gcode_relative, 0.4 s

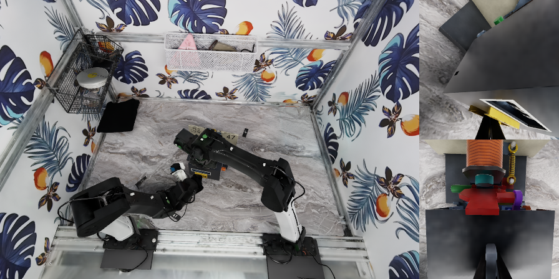R 283 29 155, 35 -7 -93, -19 -98 0, 10. L 246 55 70, 77 -39 -50, 15 -65 75, 0. Camera -144 17 936, 56 0 -83, 3 -100 2

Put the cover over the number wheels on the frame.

T1 G91 G1 X1.0 Y0.0 Z-0.1 A0.0 B0.0 C0.0 S0.0
T2 G91 G1 X2.9 Y0.6 Z5.1 A-0.9 B-0.9 C1.1 S0.0
